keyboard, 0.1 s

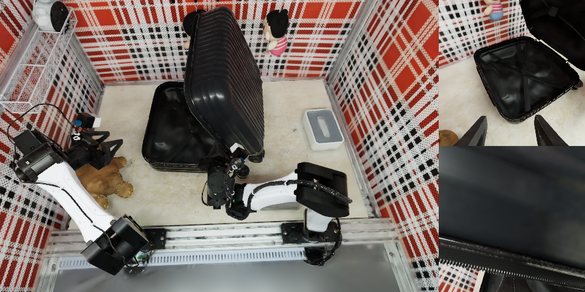R -13 698 411, -1 1 100, 72 70 0, 0. L -315 614 382, 49 43 76, 84 -2 -54, 49. Camera 930, 0 86 50, 100 1 0

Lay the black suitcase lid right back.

R> a1 f1 e1 L> f6 w15 i1 e1
